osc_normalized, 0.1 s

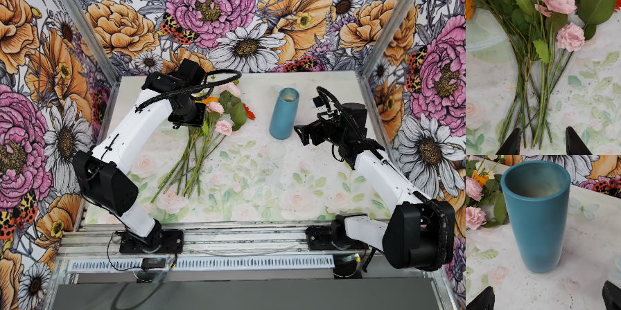R 346 -220 180, 74 42 -52, 49 -87 0, 95. L 329 156 224, 32 -5 -95, -17 -98 -1, 40. Camera -160 22 888, 48 1 -88, -1 -100 -2

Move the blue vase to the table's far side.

[0.000, 0.000, 0.000, 0.000, 0.000, 0.000, -1.00, -0.003, -0.018, 0.004, 0.003, 0.020, -0.005, 0.16]
